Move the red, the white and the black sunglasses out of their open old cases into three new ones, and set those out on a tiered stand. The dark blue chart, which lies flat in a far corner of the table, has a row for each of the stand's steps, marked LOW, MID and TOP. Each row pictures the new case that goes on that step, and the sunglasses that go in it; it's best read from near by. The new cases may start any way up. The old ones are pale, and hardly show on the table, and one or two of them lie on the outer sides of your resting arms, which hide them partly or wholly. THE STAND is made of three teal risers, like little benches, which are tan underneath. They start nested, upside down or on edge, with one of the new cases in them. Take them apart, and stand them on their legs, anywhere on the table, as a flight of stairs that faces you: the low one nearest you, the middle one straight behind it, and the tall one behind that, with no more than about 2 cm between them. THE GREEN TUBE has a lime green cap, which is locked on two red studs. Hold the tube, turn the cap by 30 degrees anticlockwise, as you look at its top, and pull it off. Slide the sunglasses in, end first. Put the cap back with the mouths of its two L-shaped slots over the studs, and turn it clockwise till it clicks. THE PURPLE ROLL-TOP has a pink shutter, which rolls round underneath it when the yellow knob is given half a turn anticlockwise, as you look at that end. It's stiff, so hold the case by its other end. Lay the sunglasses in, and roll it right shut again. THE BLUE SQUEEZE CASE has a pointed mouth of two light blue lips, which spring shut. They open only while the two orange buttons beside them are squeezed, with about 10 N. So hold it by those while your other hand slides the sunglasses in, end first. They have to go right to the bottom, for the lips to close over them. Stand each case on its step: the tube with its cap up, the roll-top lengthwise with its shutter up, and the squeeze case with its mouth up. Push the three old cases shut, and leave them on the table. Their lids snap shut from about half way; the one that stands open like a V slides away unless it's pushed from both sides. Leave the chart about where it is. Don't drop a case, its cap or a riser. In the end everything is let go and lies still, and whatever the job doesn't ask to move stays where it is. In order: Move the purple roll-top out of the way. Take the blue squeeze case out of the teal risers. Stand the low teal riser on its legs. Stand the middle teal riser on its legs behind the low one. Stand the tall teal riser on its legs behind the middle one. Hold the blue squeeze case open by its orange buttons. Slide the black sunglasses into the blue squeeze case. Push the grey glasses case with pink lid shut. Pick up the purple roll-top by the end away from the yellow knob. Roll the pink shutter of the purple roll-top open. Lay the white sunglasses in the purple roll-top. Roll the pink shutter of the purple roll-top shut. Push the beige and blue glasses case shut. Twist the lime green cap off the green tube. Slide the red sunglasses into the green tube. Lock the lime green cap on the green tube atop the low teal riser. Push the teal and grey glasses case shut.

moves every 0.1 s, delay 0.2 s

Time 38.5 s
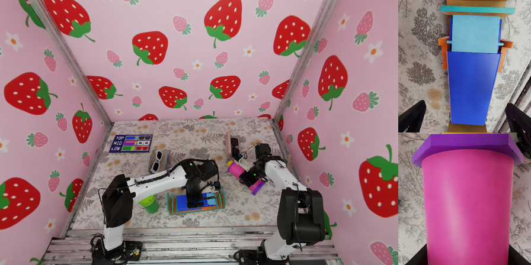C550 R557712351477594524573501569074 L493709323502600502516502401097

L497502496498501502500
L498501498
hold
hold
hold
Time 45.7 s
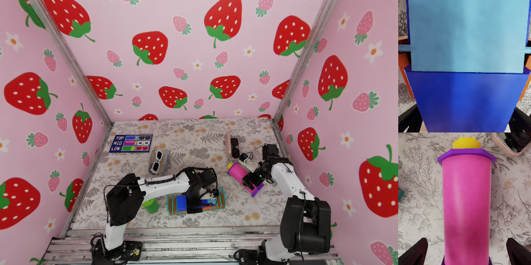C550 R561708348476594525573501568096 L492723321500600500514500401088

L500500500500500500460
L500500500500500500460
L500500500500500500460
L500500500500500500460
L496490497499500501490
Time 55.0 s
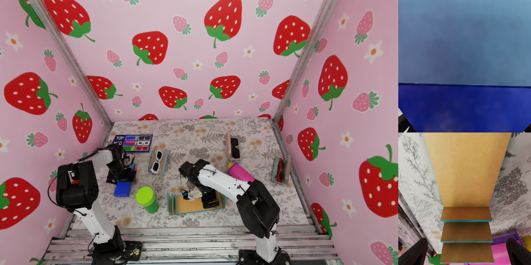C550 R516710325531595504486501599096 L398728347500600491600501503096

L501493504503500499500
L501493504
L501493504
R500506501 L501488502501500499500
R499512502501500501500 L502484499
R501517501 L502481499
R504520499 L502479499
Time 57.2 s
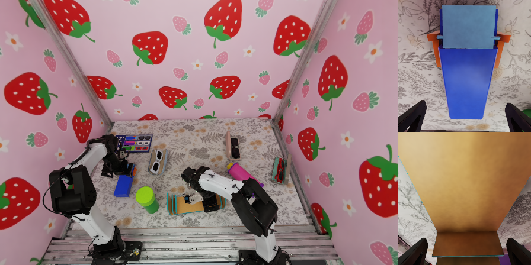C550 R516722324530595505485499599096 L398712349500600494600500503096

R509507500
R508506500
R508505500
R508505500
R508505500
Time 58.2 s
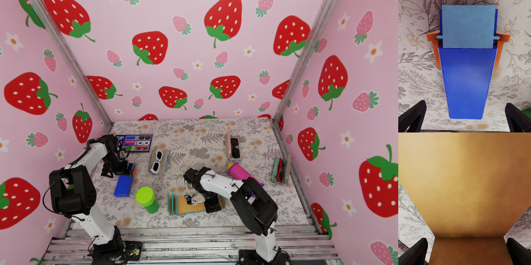C550 R519724324531595504485501599096 L398712349500600494600500503096

hold
hold
R500500499499500500460
R500500499499500500460
R500500499500500500460
R500499499500500500460
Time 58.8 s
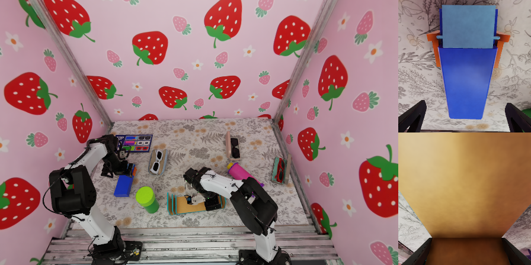C550 R519724325531595504485500599080 L398712349500600494600500504096

R500500499499500500460
R503488496498500499490
R506476493497500497490
R506460493496500497490
R505447494497501498490
R502438497
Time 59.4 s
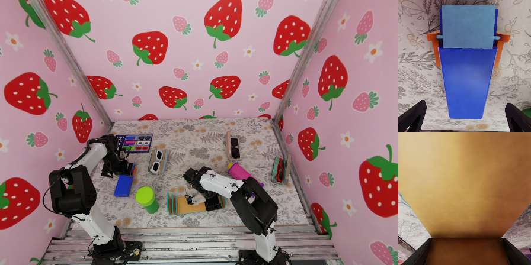C550 R520722323535594501485504599080 L398713349500600494600500504096

R503434497
R500436498502501503490
R497441500503501505490
R494453499503504507490 L504485499502501499500
R492463498503506509490 L508471498504501497500
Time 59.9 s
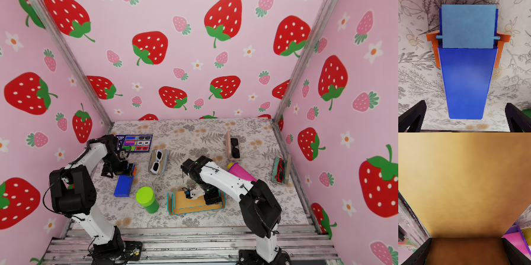C550 R518703325533594503485503599080 L398713349500600494600500504096

R481477503505510518490 L521454494512503492500
R469485508508514526490 L533442489519505488500
R462489513510515532490 L547434485529510483500
R458492515511515534490 L557437482533513479500
R457493516509514534490 L560450481533516476500
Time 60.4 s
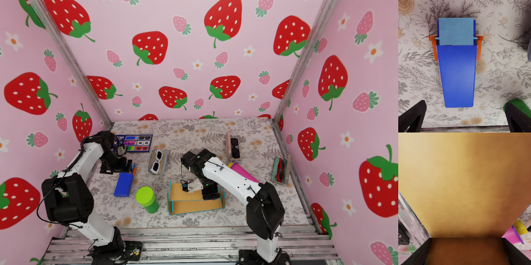C550 R512698328516599505497496600080 L407695347510598515599490499096

R455492518509514535490 L559457485533519475500
R451488521510514539490 L557462487532521476500
R448483522511513542490 L556462489532522476500
R444474524511512547490 L558461488534525476500
R441467525511511551490 L559459487535526475500
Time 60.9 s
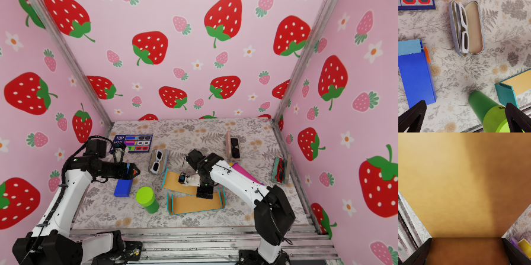C550 R503702330488599508514493599080 L425681339538582542592470476096

R443459523511509553490 L559458486536529475500
R445452521511507554490 L559456486536530474500
R450442515512503555490 L558457484535531475500
R454434511513500556490 L557458482534531475500
R462427502514496556490 L556458479534532476500
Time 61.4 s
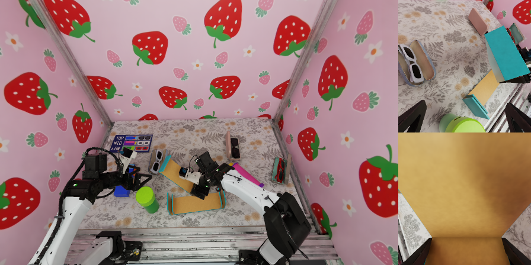C550 R491702333446582517530501595080 L447671333572549549568462438096

R468421496515492556490 L554457477534532476500
R479418484517487554490 L553457476534532477500
R487416475519484552490 L552458475534532478500
R496421465520481547490 L548462476532530480500
R502427460522480542490 L545466477531528481500
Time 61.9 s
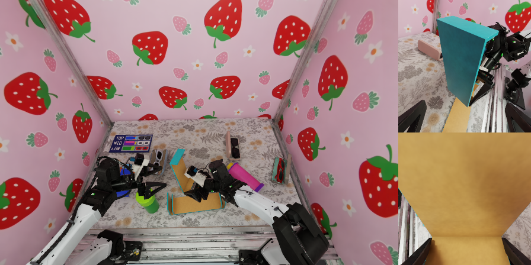C550 R487693329412544518526513596080 L469663325596515524528472408096

R504444465518483532490 L536475480524521485500
R505460471515487523490 L530480481519517488500
R502465482513491517490 L516482485514510491500
R500467490512494513490 L506484490511505493500
R498468495511496510490 L499484494510502494500
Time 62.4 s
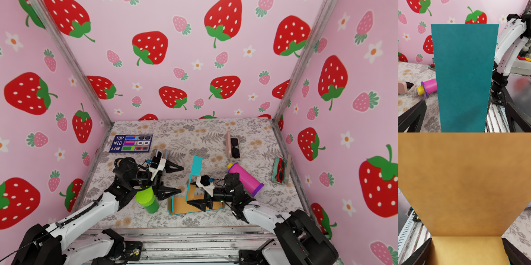C550 R490686317401514507509512599080 L486660320600501497497487401096

R498473497509497508490 L498486495509501495500
R498476497508497507490 L498488495508501496500
R499477497508497507490 L498489495507501497500
R499479497508498506490 L498491496506501497500
R499483499506498505490 L498492497505500498500
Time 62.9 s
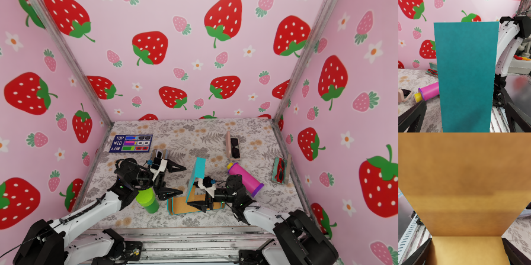C550 R489683317401509505506509599080 L486658320600498496496491400096

R500487499505499503490 L499495497503500498500
R500492500503500502490 L500498498
R500495501
R500498502 L500503501
R499501502 L500504501
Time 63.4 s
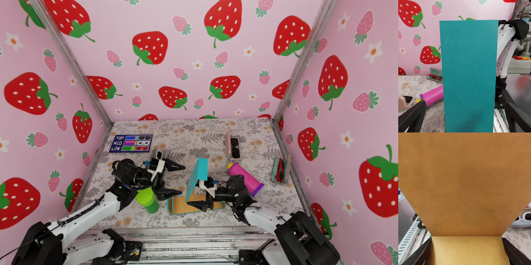C550 R489679316400505504504504600080 L485655319600496495495496400096

R499501502 L500504501
R499501502 L500504501
R500501502 L500504501
R500501502 L500503501
R499501502 L500502501
L500502501
hold
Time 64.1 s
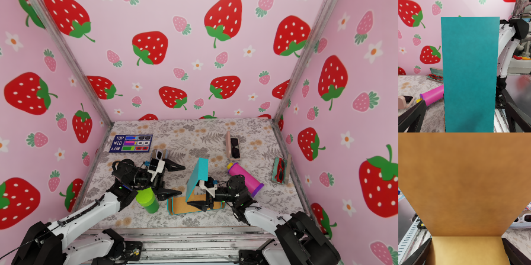C550 R489678316400504504504503600080 L485656319600496495495496400096

R500502501
R500502500
R500502500
R500502500
R500502500
R500502500 L503501500
R500502500 L506500499499499501500
L508499498
L508497498
L508495500
L508494501
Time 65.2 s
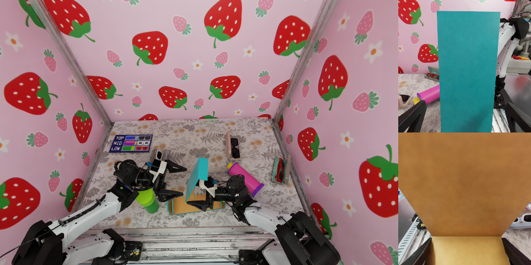C550 R489679316400505504504504600080 L487657318600497495494493400096

L510492501
L510491501
L511490502
L511490503502498499500
L511490503503498499500
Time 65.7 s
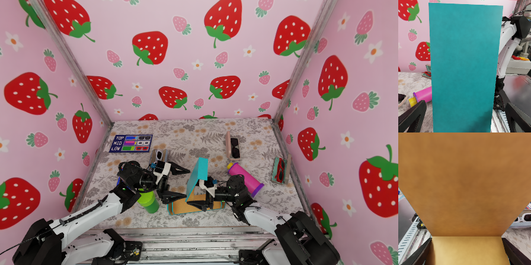C550 R489679316400505504504504600080 L490657316600498495494491401096

L511490504503498499500
L512490503503498499500
L512489504504498499500
L511490503504498499500
L511490504504498499500
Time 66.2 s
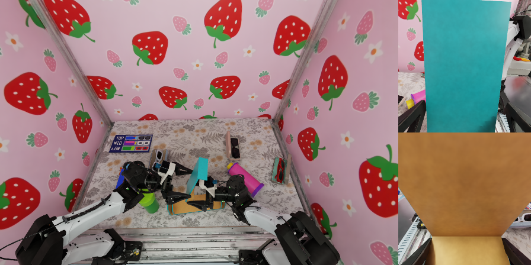C550 R489679316400505504504504600080 L495657316600499495495490401096

L508490503504498498500
L509490503504499498500
L509489502504499498500
L508488501504500498500
L505486502505499498500
